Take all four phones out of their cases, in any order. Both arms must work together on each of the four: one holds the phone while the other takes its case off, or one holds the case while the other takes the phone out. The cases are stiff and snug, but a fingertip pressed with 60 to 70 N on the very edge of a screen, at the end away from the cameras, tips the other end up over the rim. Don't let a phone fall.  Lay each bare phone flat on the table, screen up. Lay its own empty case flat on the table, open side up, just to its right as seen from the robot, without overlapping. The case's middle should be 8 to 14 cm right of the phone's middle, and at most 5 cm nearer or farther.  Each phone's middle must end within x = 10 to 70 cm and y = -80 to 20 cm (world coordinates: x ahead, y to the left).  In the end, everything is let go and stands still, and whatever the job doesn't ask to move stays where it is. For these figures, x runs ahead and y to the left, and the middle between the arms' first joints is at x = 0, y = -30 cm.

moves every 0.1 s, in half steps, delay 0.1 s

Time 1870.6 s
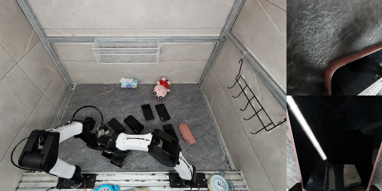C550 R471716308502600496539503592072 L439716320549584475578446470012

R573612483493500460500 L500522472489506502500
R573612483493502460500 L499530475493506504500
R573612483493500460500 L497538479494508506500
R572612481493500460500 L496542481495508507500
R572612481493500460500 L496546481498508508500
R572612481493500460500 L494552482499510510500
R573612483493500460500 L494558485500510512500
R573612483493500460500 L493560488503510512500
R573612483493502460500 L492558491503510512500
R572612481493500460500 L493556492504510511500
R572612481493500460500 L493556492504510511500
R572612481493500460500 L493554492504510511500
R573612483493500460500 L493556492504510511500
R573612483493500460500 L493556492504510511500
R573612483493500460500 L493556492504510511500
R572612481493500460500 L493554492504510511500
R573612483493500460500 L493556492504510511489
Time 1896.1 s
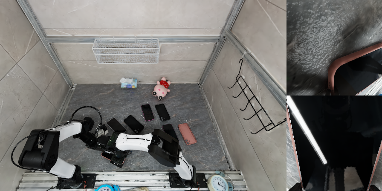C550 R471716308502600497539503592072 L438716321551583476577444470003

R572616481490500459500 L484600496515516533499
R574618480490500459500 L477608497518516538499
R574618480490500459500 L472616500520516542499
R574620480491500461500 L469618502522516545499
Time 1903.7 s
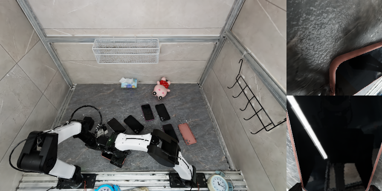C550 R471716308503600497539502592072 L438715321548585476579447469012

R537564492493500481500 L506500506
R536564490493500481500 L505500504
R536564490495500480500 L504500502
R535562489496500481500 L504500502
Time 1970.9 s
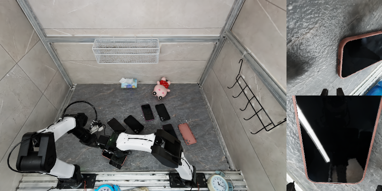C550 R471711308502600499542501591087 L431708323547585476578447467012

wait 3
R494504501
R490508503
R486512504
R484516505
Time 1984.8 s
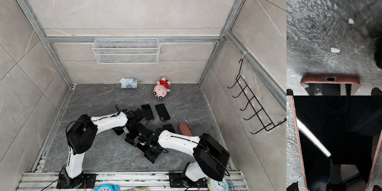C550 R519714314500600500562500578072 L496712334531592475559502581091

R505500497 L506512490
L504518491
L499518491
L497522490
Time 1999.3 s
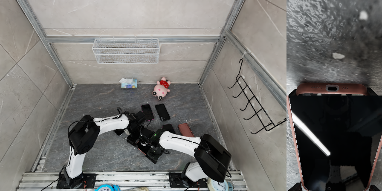C550 R521715314501600499562500579072 L497716332531592476559502581074

R501514497499500498500 L457548490501500525490
R502518496 L457548490501500525490
R502516496 L457548490501500525490
R502516496 L457548490501500525490
R502516496 L457548490501500525490
R502516496 L457548490501500525490
R502516496 L457548490501500525490
R502516496 L457548490501500525490
R502516496 L457548490501500525490
R502516496 L457548490501500525490
R507522496497502495500 L458548492501500525490
R511526496498502492500 L457548490501500525490
R511526496499502494500 L457548490501500525490
R513530495498502492500 L457548490501500525490
R518534494497502490500 L457548490501500525490
R518534494497502490500 L458548492501500525490
R518534494497502490500 L457548490501500525490
R518534494497502490500 L457548490501500525490
R518534494497502490500 L457548490501500525490
R518534494497502490500 L458548492501500525490
R518534494497502490500 L457548490501500525490
R518534494497502490500 L457548490501500525490
R518534494497502490500 L457548490501500525490
R518534494497502490500 L457548490501500525490
R518538494497502490500 L457548490501500525490
R517544493497502490500 L457548490501500525490
R517548493497502490500 L457548490501500525490
R517552493497502490500 L458548492501500525490
R513548495497502490500 L457548490501500525490
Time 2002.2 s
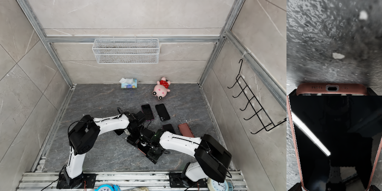C550 R521715314500600500562500578072 L497716332531592476559502581074

R511546496498502492500 L458548492501500525490
R511544496498502492500 L457548490501500525490
R511544496498500492500 L457548490501500525490
R511544496498500492500 L457548490501500525490
R511544496498502492500 L457548490501500525490
R511544496498502492500 L457548490501500525490
R511544496498502492500 L457548490501500525490
R513548495497502490500 L457548490501500525490
R516550495497502490500 L458548492501500525490
R518554494497502490500 L458548492501500525490
R521558492496502489500 L457548490501500525490
R521558492496502489500 L458548492501500525490
R519558493496502489500 L457548490501500525490
R521558492496502489500 L457548490501500525490
R519558493496502489500 L457548490501500525490
R521558492496502489500 L457548490501500525490
R521558492496502489500 L457548490501500525490
R521558492496502489500 L458548492501500525490
R521558492496502489500 L457548490501500525490
R520558491496502489500 L458548492501500525490
R520560491496502489500 L458548492501500525490
R519562489494502490500 L457548490501500525490
R518562487494502490500 L457548490501500525490
R520562486494502490500 L457548490501500525490
R518562487494502490500 L458548492501500525490
R518562487494500490500 L458548492501500525490
R520562486494500490500 L457548490501500525490
R519562489494502490500 L458548492501500525490
R518562487494502490500 L457548490501500525490
R518562487494502490500 L458548492501500525490
R518562487494502490500 L458548492501500525490
R518562487494500490500 L465538492500500521490
R518562487494500490500 L473530493499500514490
R518562487494502490500 L481522495499500510490
R520562486494502490500 L486514496499500505490
R518562487494502490500 L494504497498500501490
R518562487494500490500 L502496499498500497490
R518562487494500490500
R520562486494502490500
R518562487494502490500
R518562487494502490500
R518562487494500490500
R518562487494500490500
R518562487494502490500
R518562487494502490500
R518562487494502490500 L500498500499500498514
R518562487494500490500 L500498500497500499509
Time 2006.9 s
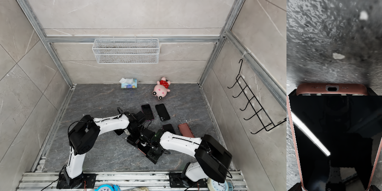C550 R521715314499600500562500579072 L497716332530592476559502581077

R518562487494500490500 L500498500499500498506
R518562487494500490500
R519562489494502490500
R518562487494502490500
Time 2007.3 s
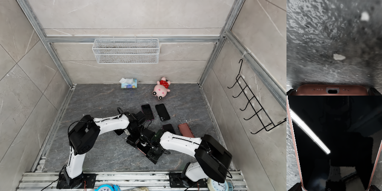C550 R521716314499600500562501579072 L497716332530592476559502581083

R518562487494502490500
R518560487494500490500
R519562489494500490500
R518562487494500490500
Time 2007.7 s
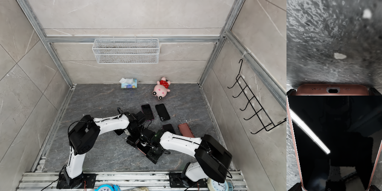C550 R521716314499600500562501579072 L498716332531592475559502581083

R518560487494502490500
R518560487496502489500
R518560487496502489500
R519560489496500489500
R519560489496502489500
R532572491497502483500
R542582492497502479500
R542590489497502479500
R543598486496502477500
R546600484496502477500
R546602484496502477500
R548604483496502477500
R548604483496502477500
R548604483496502477490
R548602483496502477490
R550602482495502475491
R557616478494502471500
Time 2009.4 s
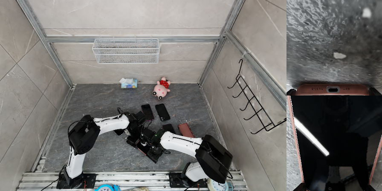C550 R520715314498600499562501578062 L498716332531592475559502581083

R552608481497502474500
R551604484497502474500
R549594485498502476500
R546586487498502476500
R542572489498502476500
R539558491499502478500
R535540493500502479500
R533526497500502479500
R533526497500502479500
R535532493499502478500
R537540492499502478500
R538546494499502478500
R500500500500500500500
hold
R503504498
R503506498
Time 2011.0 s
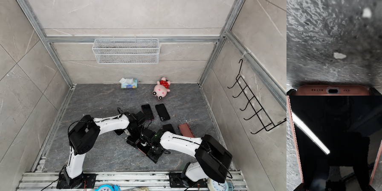C550 R520715314499600499562501578062 L498716332531592475559502581083

R503506498
R503506498
R503506498
R503506498
R503506498
R503506498
R503506498
R503506498
R503502498
R503496498
R503490498499500494500
R503482501499500494500
R496480500499500494523
R492480502500502496523
R492486502501502497513
R496492500
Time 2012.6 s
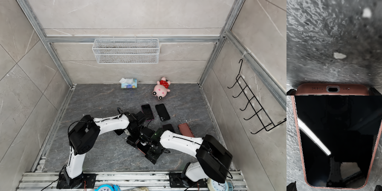C550 R520713314499600499562501578084 L498716332531592475559502581083

R496496500
R496496500
R495496503
R495498503
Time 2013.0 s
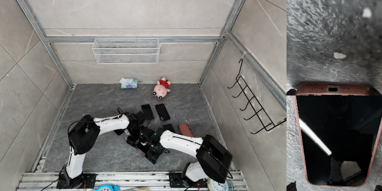C550 R520713314500600498562501578084 L498716332531592475559502581083

hold
hold
hold
R500506500500500500486
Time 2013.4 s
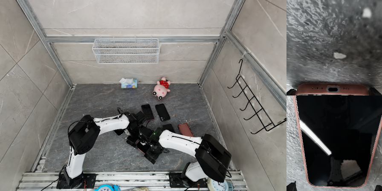C550 R520712314501600499563500578084 L498716332531592475559502581083

R500512500500500500486
R500512500500498500492
R500510500
R502508499
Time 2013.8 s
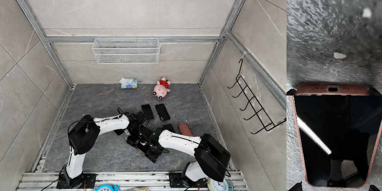C550 R520713314502600498563500578071 L498716332531592475559502581083

R502508499
R502508499
R503508498
R503506498
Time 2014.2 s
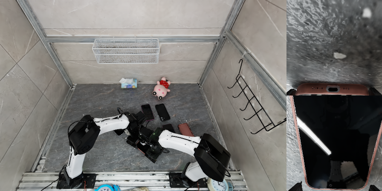C550 R520713314501600499563500578071 L498716332531592475559502581083

R503504498
hold
hold
hold
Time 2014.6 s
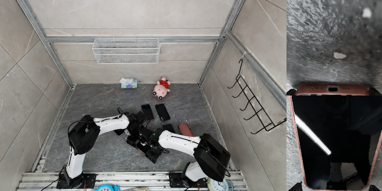C550 R520714314501600498563500578071 L498716332531592475559502581083

hold
L500500500500500500495
L500500500500500500495
L500500500500500500495
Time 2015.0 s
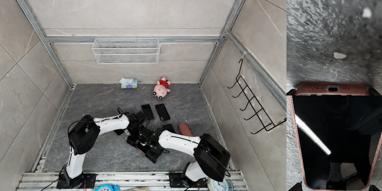C550 R520714314502600498562500578071 L498716332531592475559502581079

L500500500500500500495
L500500500500500500495
L500500500500500500495
L499500498498500501495
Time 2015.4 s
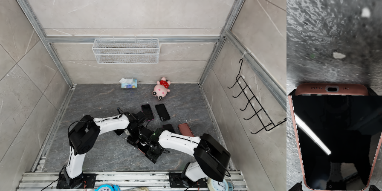C550 R520714314502600498562500578071 L498716332531592475559502581075

L499500498498500501495
L499500498500500500509
hold
hold
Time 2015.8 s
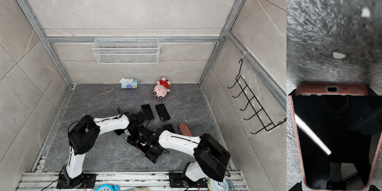C550 R520714314502600498562500578071 L498716332531592475559502581075

hold
R500500500500502500514
R500500500500502500514
R500500500500502500508
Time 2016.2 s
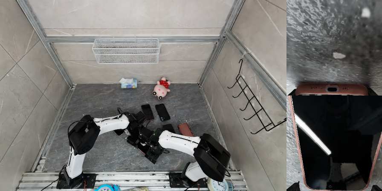C550 R520714314502600498562500578080 L498716332531592476559501581075

hold
hold
hold
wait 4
R500500500500500500487
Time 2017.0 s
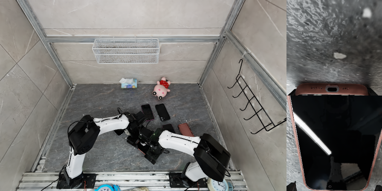C550 R520714314502600498563500578084 L498716332531592476559501581075

R499500498500500500487
R500500500500500500492
hold
hold
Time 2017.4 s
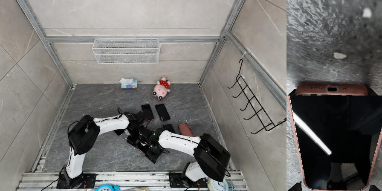C550 R520714314502600498563500578072 L498716332531592476559501581075

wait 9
R497498499506498506500
R496498500510496513500
R497498502510496513500
R490496506509496511500
R489496509507496508500
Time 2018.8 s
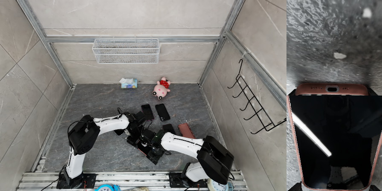C550 R521715313499600500563500578072 L498716332531592476559501581075

R490498506503496505500
R493496504
R493496504
R495496503
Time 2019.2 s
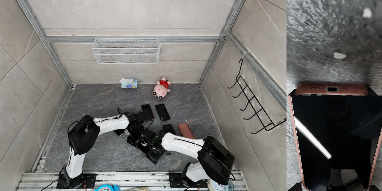C550 R520715313497600501562500578072 L498716332531592476559501581075

R495496503
R495496503
R495496503
R497496502
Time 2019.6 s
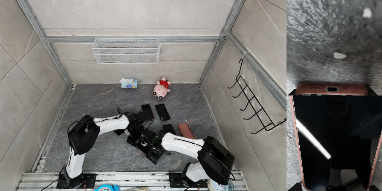C550 R520715314497600502561500579072 L498716332531592476559501581075

R497496502
R497496502
R498498501
hold
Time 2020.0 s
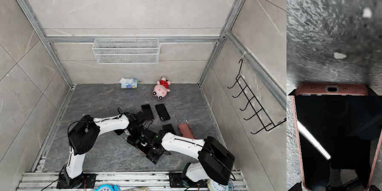C550 R520714314496600502561500579072 L498716331531592476559501581075

hold
hold
hold
R498500501
R499500503
R501500502
R498500501
R498500501
R500500500
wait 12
R500500500
hold
hold
hold
hold
hold
R501500502500502500500
hold
hold
hold
hold
hold
hold
hold
hold
hold
hold
hold
R500502500
R500506500
R500506500
R500508500
R504512495
R508516493498500497500
R513520490496500493500
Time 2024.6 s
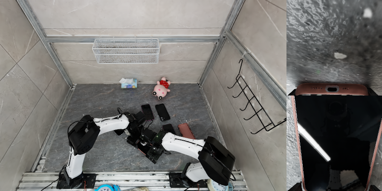C550 R519714315495600503561500579072 L498716331531592475559501581075

R517526485495500491500
R519524484495500491500
R517522485494500494500
R517520485494500494500
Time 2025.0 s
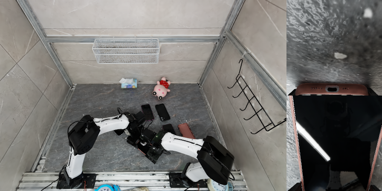C550 R519715315495600503561500579072 L498716331531592476559501581075

R517520485494500494500
R517520485495500491500
R520520486495500491500
R518520487496500493500
R517520485494500494500
R517520485494500494500
R522524482494500490500
R527528482493500488500
R530532480492500486500
R535536477491500484500
R540540477490502483500
R543544475491502480500
R543544475491502480500
R541540476492500482500
R540538477493500483500
R538538478493500483500
R540538477492500482500
R540538477492502482500
R538538478492500482500
R540538477492500482500
R540538477492502482500
R542542477492502482500
R542548477492502482500
R543552479493502481500
R546556480493502481500
R545556478493502481500
R545556478493502481500
R545554478493502481500
R546554480493502481500
R546554480493502481500
R545554478493502481500
R545554478493502481500
R546554480493502481500
R544556481495502480500
R544556484495502480500
R543558486496502481500
R543558486498502480500
R543558486498502480500
R543558486498502480500
R543558486498502480500
R543558486498502480500
R543558486498502480500
R543558486498502480500
R543558486498502480500
R543558486498502480500
R543558486498502480500 L501498502
R543558486498502480500 L501496502
R543558486498502480500 L500494500
R543558486498502480500 L500492500
R543558486498502480500 L500492500
R543558486498502480500 L501492502
R543558486498502480500 L500492500
R543558486498502480500 L501492502
R543558486498502480500 L500492500
R543558486498502480500 L500492500
R543558486498502480500 L500492500
R543558486498502480500 L500494500
R543558486498502480500 L501494502
R543558486498502480500 L500494500
R543558486498502480500 L500494500
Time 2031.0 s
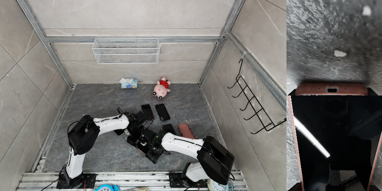C550 R519715315495600503562501579072 L498716331531592476559502581075

R541558487498502480500 L502496499
R541558487498502480500
R543558486498502480500 L502496499
R543558486498502480500 L501494502
R543558486498502480500 L500492500
R541558487498502480500 L502490499
R541558487498502480500 L502492499
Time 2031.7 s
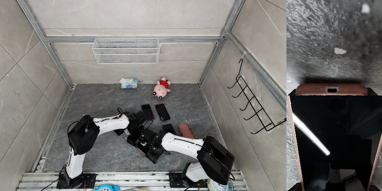C550 R519715315495600503562501579072 L498715331531592475559502581075

R541558487498502480500 L502492499
R541558487498502480500 L501492502
R541558487498502480500 L500494500
R541558487498502480500 L502494499
R541558487498502480500 L502494499
R541558487498502480500 L502494499
R541558487498502480500 L500494500
R541558487498502480500 L500494500
R541558487498502480500 L500492500
R541558487498502480500 L502492499
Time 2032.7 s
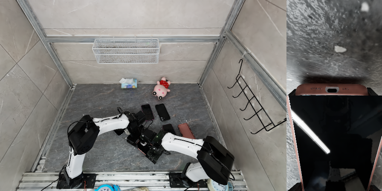C550 R519715315495600503562501579072 L498715331531592475559502581075

R541558487498502480500 L502490499
R541558487498502480500 L502490499
R541558487498502480500 L501492502
R541558487498502480500 L501492502
R541558487498502480500 L501492502
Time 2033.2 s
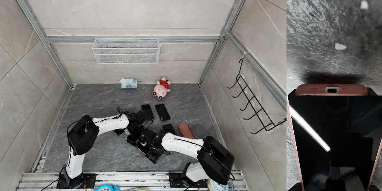C550 R519715315495600503561501579072 L498714331531592475559502581075

R541558487498502480500 L503492501
R541558487498502480500 L503492501
R541558487498502480500 L503494501
R541558487498502480500 L503494501
R541558487498502480500 L503494501
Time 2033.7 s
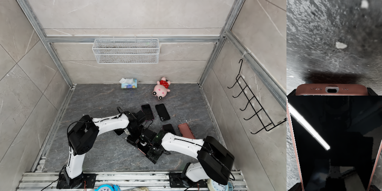C550 R519715315495600503561501579072 L497714331530592475559502581075

R541558487498502480500 L503496501
R541558487498502480500 L501496502
R541558487498504480500 L503498501
R541558487498504480500 L503498501
R541558487498504480500
R541558487498504480500
R541558487498504480500 L502496503
R541558487498504480500 L503494501
R541558487498504480500 L503492501
R542558489498504480500 L503490501
R541558487498504480500 L503492501
R541560487498504480500 L504494502
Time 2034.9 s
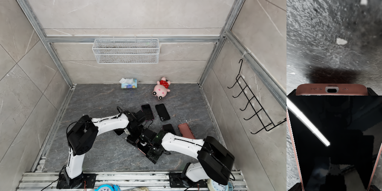C550 R519715315495600503561501579072 L497713331530592475559502581075

R541560487498504480500 L504494502
R541560487498504480500 L504494502
R542560489498504480500 L504494502
R541560487498504480500 L504494502
R541560487498504480500 L504496502
R542560489498504480500 L504496502
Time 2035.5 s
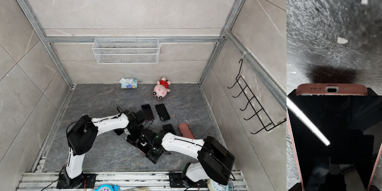C550 R519715314495600503561501579072 L497713331530592475559503581075

R541560487498504480500 L504494502
R541560487498504480500 L504492502
R542560489498504480500 L505490501
R542560489498504480500 L505488501
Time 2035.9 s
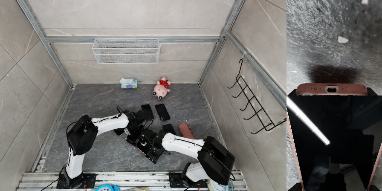C550 R519715314494600503561501580072 L497712331530592475559503581075

R542560489498504480500 L505488501
R542560489498504480500 L505490504
R542560489497504479500 L505490504
R542560489497506479500 L505490504
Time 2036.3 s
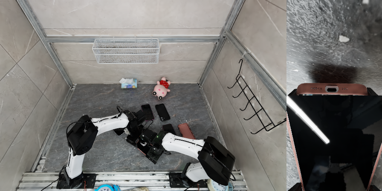C550 R519715314494600503560501580072 L497712331529592475559503581075

R542560489497506479500 L506492503
R542560489497506479500 L506492503
R542560489497506479500 L506492503
R542560489497506479500 L505492504
R500500500500500500500 L505492504
L505494504
R505504497 L505496504
R512512493496500493500 L508508502
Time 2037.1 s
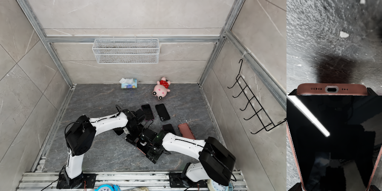C550 R519714315493600504560501580072 L496709331530592475559503581075

R511510491497500495500 L504526502
R509510492497500495500 L502536503
R510508494497500495500 L502534503
R510506494497500495500 L502534503
R510506494497500495500 L501532502
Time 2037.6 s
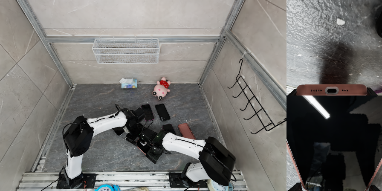C550 R519714315494600503561501579072 L497707331532592476559501581075

R510506494 L501528502
R508506493 L497520499
R505506493 L493514495
R506504494 L487510489495498507500
